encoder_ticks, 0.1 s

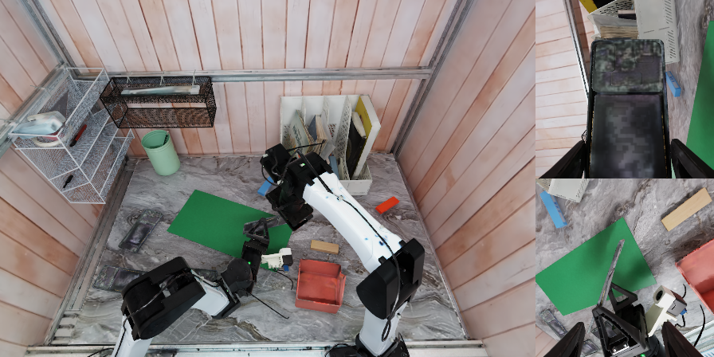R joints 30 103 108 -81 4 87, 329 -127 229, 23 7 -97, -82 -53 -23, 67. L joints -57 124 48 79 -36 102, 352 -57 127, 93 -36 4, 10 15 -98, 75. Camera -77 -55 889, 63 -4 -78, -9 -100 -2
2394,3218,3279,1121,2090,3035,67,1398,3463,2595,2945,1638,3203,75

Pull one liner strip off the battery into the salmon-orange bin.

2394,3237,3268,1102,2088,3049,67,1402,3460,2608,3013,1637,3217,58
